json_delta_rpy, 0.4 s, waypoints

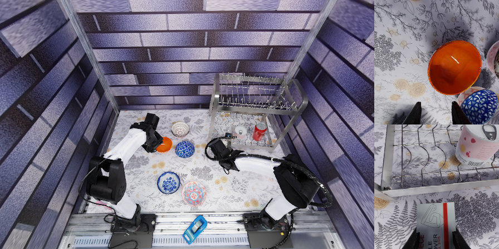R 339 -155 85, 71 -21 -68, -26 -96 3, 32. L 346 228 126, 28 -5 -96, 66 -71 23, 37. Camera -130 56 884, 64 0 -77, -1 -100 -1

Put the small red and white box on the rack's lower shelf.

{"right": {"position": {"x": 5.9, "y": 5.4, "z": 16.9}, "rotation": {"roll": 2.1, "pitch": -2.7, "yaw": 0.8}, "grip": 0.31}, "left": {"position": {"x": -4.5, "y": 5.7, "z": -4.1}, "rotation": {"roll": 0.9, "pitch": 0.4, "yaw": -0.4}}}
